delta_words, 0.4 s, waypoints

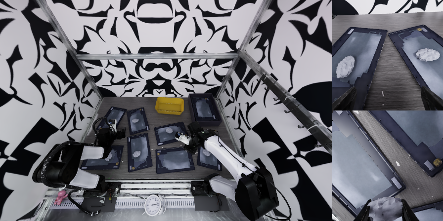R 142 720 263, -22 97 13, 51 0 86, 43. L -354 749 419, 2 47 88, 100 2 -3, 94. Camera 801, 0 78 62, 100 -1 0

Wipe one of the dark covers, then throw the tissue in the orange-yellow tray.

R left 7 up 36 away 52 tipaway 2 cw 2 tipleft 4 close 43 L right 0
